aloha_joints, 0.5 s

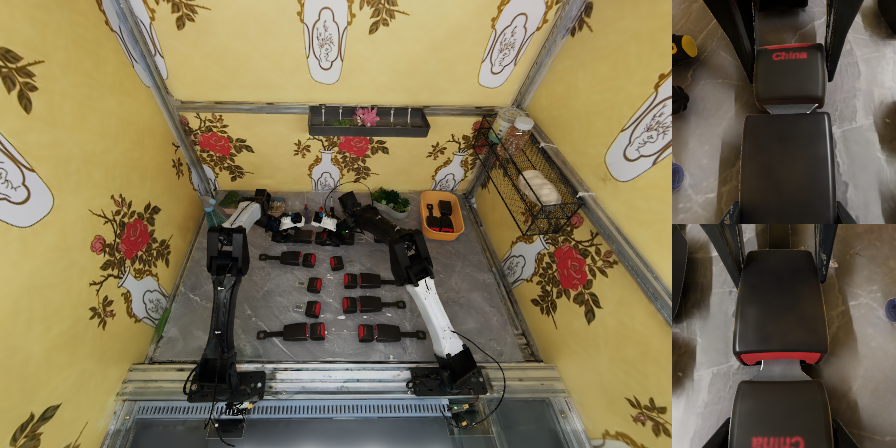R joints 26 153 129 -39 -36 -47, 500 43 19, 8 69 -72, 99 -13 -2, 51. L joints -4 151 127 -60 47 90, 510 148 26, 2 -74 -67, -99 8 -11, 49. Camera -137 26 899, 63 -3 -78, -3 -100 1
[-0.068, 2.642, 2.216, -1.041, 0.825, 1.574, 0.53, 0.448, 2.666, 2.255, -0.674, -0.635, -0.820, 0.56]

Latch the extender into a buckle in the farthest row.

[-0.076, 2.649, 2.211, -1.025, 0.825, 1.576, 0.69, 0.451, 2.678, 2.280, -0.700, -0.619, -0.831, 0.72]
